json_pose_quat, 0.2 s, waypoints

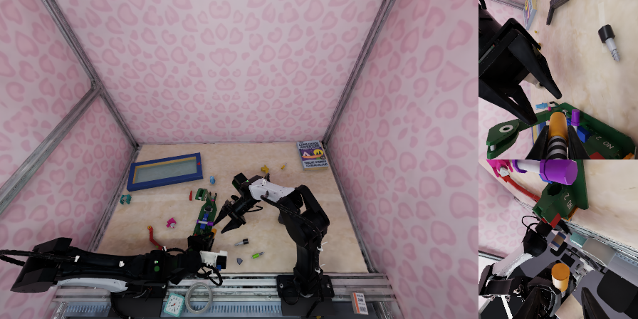R 185 9 125, -52 74 -42, -47 -66 -59, 41. L 144 40 123, 75 -48 -46, -50 5 -86, 19. Camera -114 -80 884, 64 1 -77, 0 -100 -2
{"right": {"position": [0.185, 0.009, 0.125], "rotation": [0.398, -0.835, 0.107, 0.365], "gripper": 0.041}, "left": {"position": [0.144, 0.040, 0.123], "rotation": [0.195, -0.493, 0.698, -0.481], "gripper": 0.019}}

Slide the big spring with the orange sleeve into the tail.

{"right": {"position": [0.185, 0.012, 0.121], "rotation": [0.399, -0.838, 0.103, 0.359], "gripper": 0.042}, "left": {"position": [0.143, 0.039, 0.123], "rotation": [0.194, -0.492, 0.700, -0.480], "gripper": 0.000}}
